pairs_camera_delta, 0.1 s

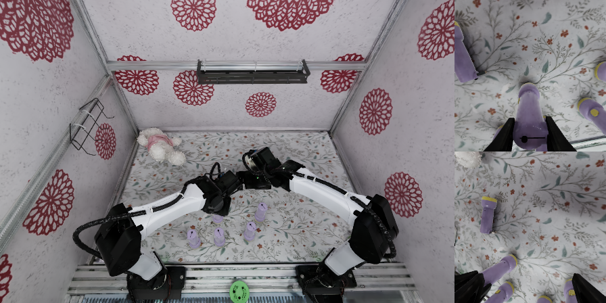R 72 127 827, -46 28 84, 89 6 46, 93. L -36 218 809, 6 41 91, 97 18 -15, 37. Camera 888, 0 -64 -77

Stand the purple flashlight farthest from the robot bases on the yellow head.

R: position x=+9 y=-10 z=+12 rotation rx=+4.6 ry=+2.3 rz=+0.6 grip=+1 | L: position x=-5 y=+3 z=-7 rotation rx=-1.6 ry=-1.2 rz=-0.8 grip=-37
